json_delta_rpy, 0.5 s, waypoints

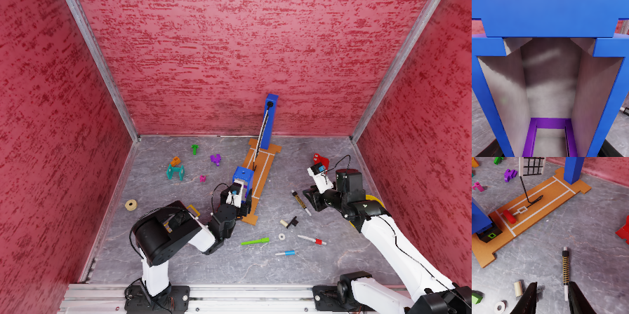R 308 -213 178, 65 35 -67, 48 -88 0, 30. L 343 31 130, 93 -35 -9, -35 -94 0, 64. Camera -127 61 893, 64 -1 -77, 0 -100 1

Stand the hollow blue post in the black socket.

{"right": {"position": {"x": 0.1, "y": 0.0, "z": -0.2}, "grip": 0.34}, "left": {"position": {"x": 0.0, "y": -0.6, "z": -9.7}, "rotation": {"roll": 0.1, "pitch": 0.0, "yaw": -0.4}, "grip": 0.60}}
